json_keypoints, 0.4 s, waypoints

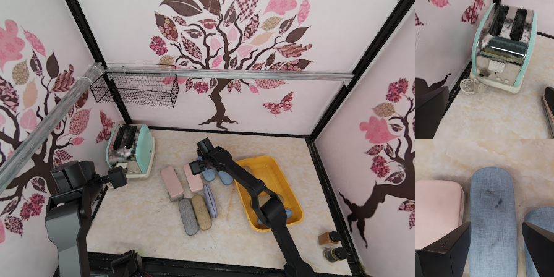R 460 59 83, 46 24 -86, 46 -89 0, 46. L 242 411 316, 73 31 -61, 40 -92 0, 86. Camera -43 18 885, 64 4 -77, 6 -100 0
{"right": {"points": [405.4, 30.3, 185.9, 445.1, 88.1, 83.0, 475.9, 29.5, 83.2]}, "left": {"points": [154.5, 373.7, 389.3, 262.8, 362.7, 316.2, 220.9, 460.1, 316.4]}}

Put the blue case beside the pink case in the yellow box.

{"right": {"points": [410.4, 35.8, 129.1, 444.1, 104.9, 26.2, 486.6, 24.0, 26.5]}, "left": {"points": [154.6, 373.7, 389.4, 262.8, 362.7, 316.1, 221.0, 460.1, 316.3]}}
